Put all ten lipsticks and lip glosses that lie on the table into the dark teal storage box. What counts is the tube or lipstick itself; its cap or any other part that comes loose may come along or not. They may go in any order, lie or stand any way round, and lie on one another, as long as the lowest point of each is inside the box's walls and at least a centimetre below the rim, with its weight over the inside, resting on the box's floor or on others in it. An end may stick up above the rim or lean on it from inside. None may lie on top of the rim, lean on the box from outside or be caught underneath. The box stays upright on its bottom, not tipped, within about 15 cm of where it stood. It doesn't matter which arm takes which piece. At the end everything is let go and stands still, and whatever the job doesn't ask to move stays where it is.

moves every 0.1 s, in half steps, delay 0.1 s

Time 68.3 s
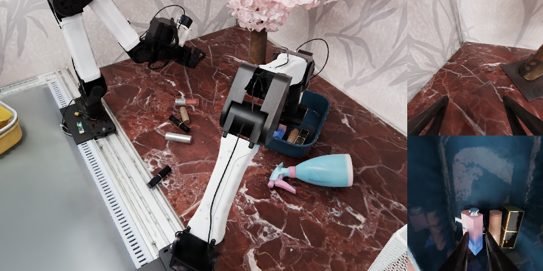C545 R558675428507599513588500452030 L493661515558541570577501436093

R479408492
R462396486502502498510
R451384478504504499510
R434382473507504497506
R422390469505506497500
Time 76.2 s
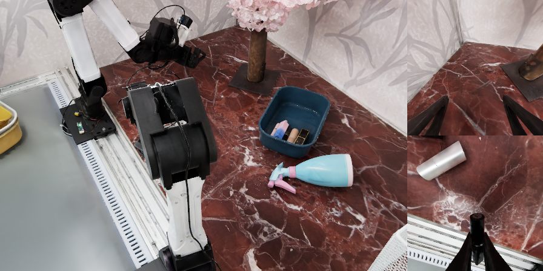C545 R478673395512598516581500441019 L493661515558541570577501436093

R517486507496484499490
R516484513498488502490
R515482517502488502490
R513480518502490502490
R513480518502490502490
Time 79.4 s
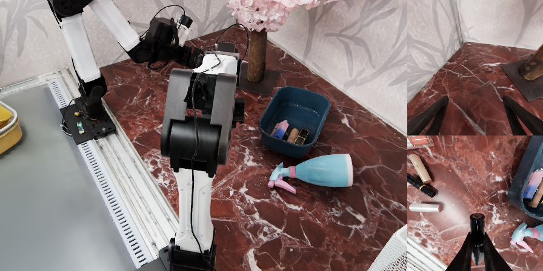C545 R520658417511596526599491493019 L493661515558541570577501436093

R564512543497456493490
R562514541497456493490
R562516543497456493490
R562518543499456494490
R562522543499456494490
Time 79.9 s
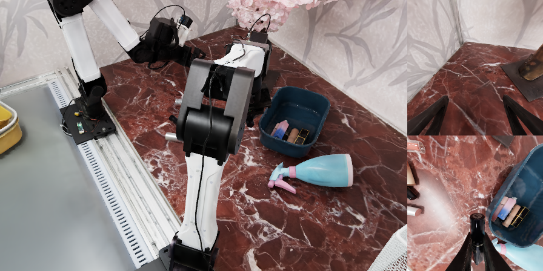C545 R535656425511595530598485512019 L493661515558541570577501436093

R562526543497456495490
R562528545497458495490
R561532547499458496490
R560538542499458496490
R558542540499458496490
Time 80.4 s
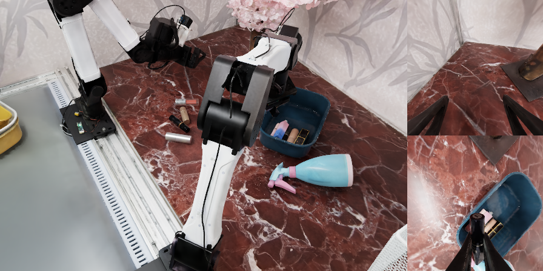C545 R552656435510593535591477535019 L493661515558541570577501436093

R558550542497458493490
R554558541497458493490
R548572538499458496490
R541582533499460496490
R525572522498470500490
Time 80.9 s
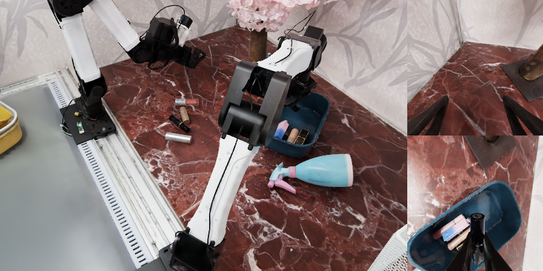C545 R565662441509592538579471553019 L493661515558541570577501436093

R511572520500472498490
R503568521502474498490
R500568522504476499490
R499578516502480500490
R496578510497486504490
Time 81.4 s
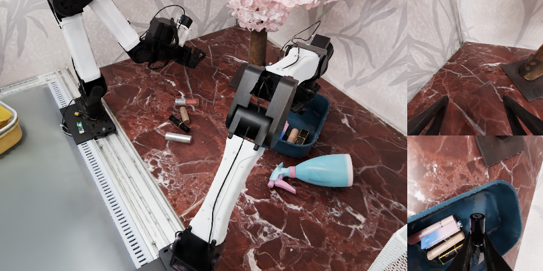C545 R567666444508591541571466562019 L493661515558541570577501436093

R493576505497488504490
R491568505499490504490
R489566504499490504490
R489558504499490504490
R491554507501494504490
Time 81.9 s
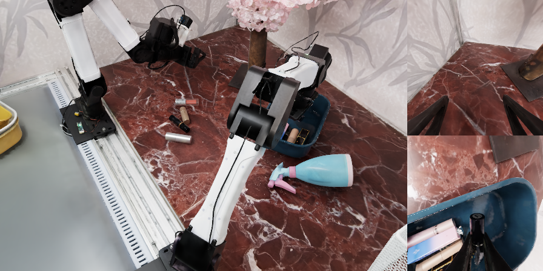C545 R567672444507591540567466566019 L493661515558541570577501436093

R489556504501496506490
R489554502499496506490
R489548502499496506514
R489542504499498506512
R489544502499498508510
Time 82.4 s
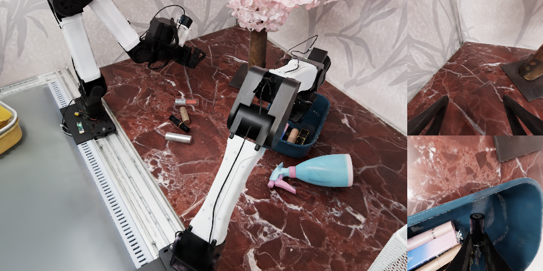C545 R567673444508591541566464566031 L493661515558541570577501436093

R488544500499498508500
R488544500497498508500
R488544498497498508500
R488544498497498508500
R488542498497498508500
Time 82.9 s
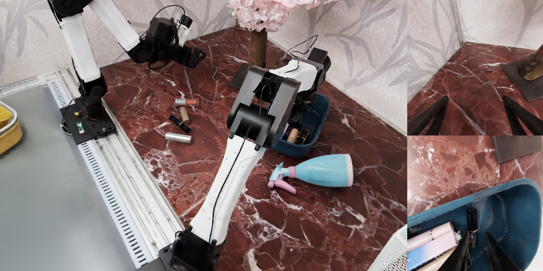C545 R567674444507591542566464566031 L493661515558541570577501436093

R490536498497498506500
R494522499
R496508499
hold
hold
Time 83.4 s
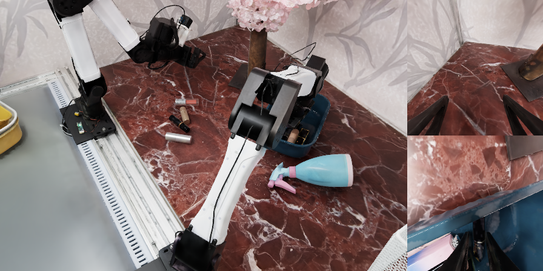C545 R566679444504591541566467567031 L493661515558541570577501436093

hold
R502480500
R504462499
R500434498
R498408500
R483398495500502500512
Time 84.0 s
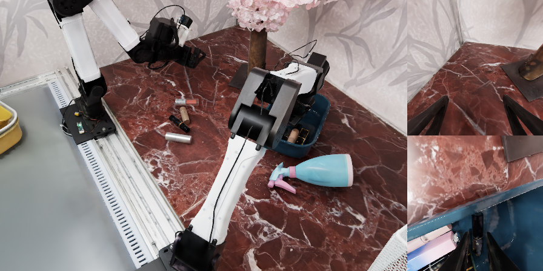C545 R566674444504592540566468568033 L493661515558541570577501436093

R465392490500502500512
R446396483500498500507
R430388484501496496500
R417394484499492496500
R412410479495490495500
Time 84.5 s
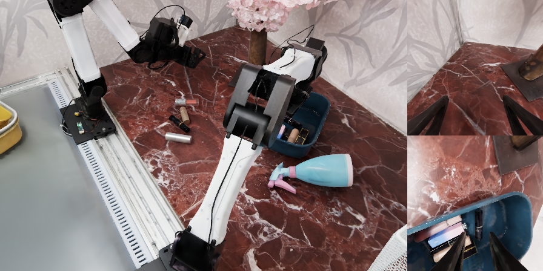C545 R558663443501592538564470571042 L493661515558541570577501436093

R411432473490490496500
R414448466486490498500
R414454466486490498500
R414454468488490496500
R414456466488490496500
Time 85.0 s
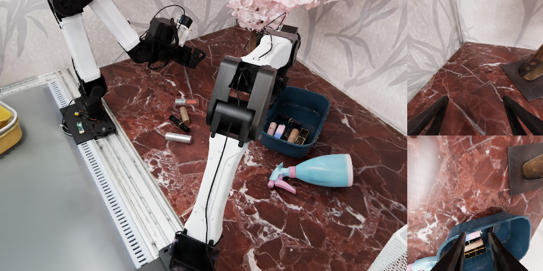C545 R538659440496595530555478580042 L493661515558541570577501436093

R414456468491490494500
R416460468491490494500
R416466468490490496500
R418470468492488497500
R420472469492488497500
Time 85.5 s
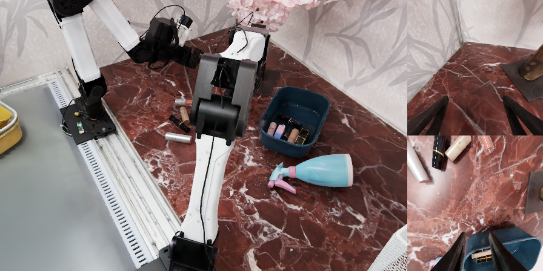C545 R520660436492597521546485587042 L493661515558541570577501436093

R420474469492488497500
R420474470492490497500
R420478470492490499500
R420480469492488499500
R422484469494488499500
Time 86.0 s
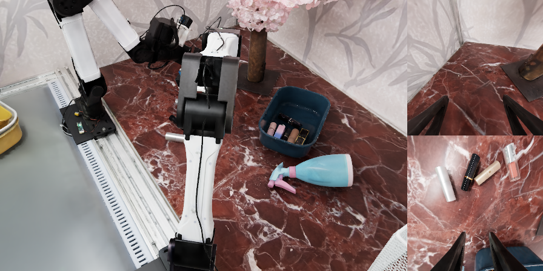C545 R505663434489598514537491592042 L493661515558541570577501436093

R422486469494488501500
R422490471494488501500
R427490476496490501500
R447486479498494502500
R460496483497494504500
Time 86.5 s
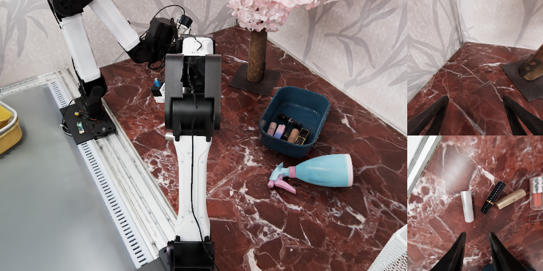C545 R489667429486599506527498596042 L493661515558541570577501436093

R473500490499496504500
R475506492499494504500
R475506494500494502500
R478508496500494502500
R484512497
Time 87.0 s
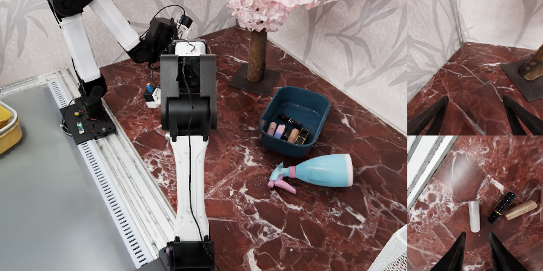C545 R486669428484599505525499597042 L493661515558541570577501436093

R490516496498496502500
R491518494
R491518494496496501500
R491516494
R490512496
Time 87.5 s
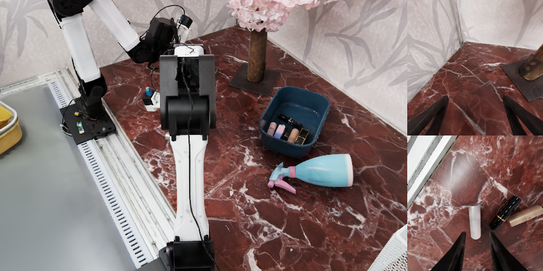C545 R485673428483599504524500597042 L493661515558541570577501436093

R491506494
R493500495
R493498495
R493498495
R493498493
R493498493
